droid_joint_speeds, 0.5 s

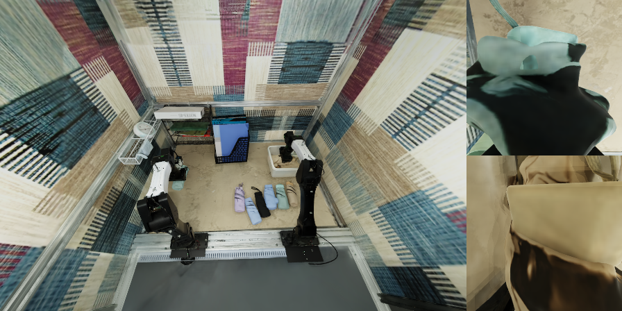R joints -2 138 128 -69 -1 87, 515 -323 65, 18 0 -98, -98 -1 -18, 63. L joints 15 89 78 -68 3 15, 309 379 155, 19 0 -98, 1 -100 0, 46. Camera -112 59 889, 63 -1 -78, -2 -100 -1

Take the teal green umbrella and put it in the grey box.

[-0.01, -0.29, -0.01, -0.10, -0.02, -0.02, 0.29, 0.00, 0.00, 0.00, 0.00, 0.00, 0.00, 0.63]
